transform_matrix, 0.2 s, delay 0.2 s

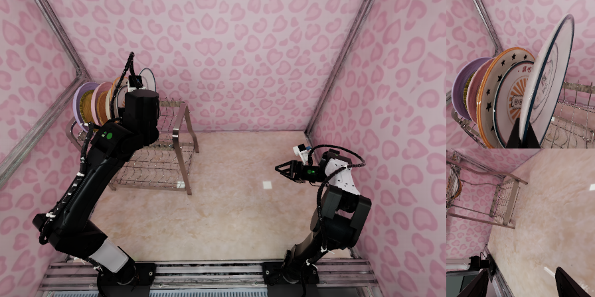R 332 -294 203, 38 84 -39, 25 -51 -82, 69. L 389 224 491, 85 49 -21, 43 -86 -27, 5. Camera -122 -60 890, 64 0 -77, -1 -100 -1
right matrix: 0.888 0.253 0.383 0.332 -0.216 -0.506 0.835 -0.294 0.405 -0.825 -0.395 0.203; gripper: 0.069
left matrix: 0.310 0.429 0.849 0.389 -0.144 -0.861 0.488 0.224 0.940 -0.273 -0.206 0.491; gripper: 0.005

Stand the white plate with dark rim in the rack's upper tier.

right matrix: 0.888 0.253 0.384 0.332 -0.217 -0.505 0.836 -0.294 0.405 -0.825 -0.393 0.203; gripper: 0.070
left matrix: 0.329 0.453 0.829 0.388 -0.117 -0.851 0.511 0.227 0.937 -0.265 -0.228 0.480; gripper: 0.000
